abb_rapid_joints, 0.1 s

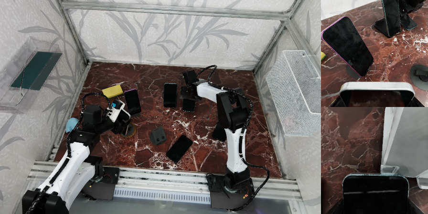R joints 24 126 89 -25 12 25, 485 -129 28, 49 -2 -87, -8 -100 -2, 71. L joints -5 37 19 -14 25 16, 245 206 145, 70 -50 -51, -58 -81 -1, 71. Camera -179 12 898, 55 3 -84, 7 -100 1
T_ROB_R: MoveAbsJ [24.1,126.3,88.7,-25.4,12.4,25.5], vmax, fine, tool0;
T_ROB_R: g_MoveTo 71.3;
T_ROB_L: MoveAbsJ [-5.5,37.4,19.3,-14.3,24.9,16.1], vmax, fine, tool0;
T_ROB_L: g_MoveTo 71.3;

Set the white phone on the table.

T_ROB_R: MoveAbsJ [24.9,121.6,87.3,-29.9,13.0,26.0], vmax, fine, tool0;
T_ROB_R: g_MoveTo 30.6;
T_ROB_L: MoveAbsJ [-5.8,37.5,23.6,-18.2,25.4,15.7], vmax, fine, tool0;
T_ROB_L: g_MoveTo 30.4;
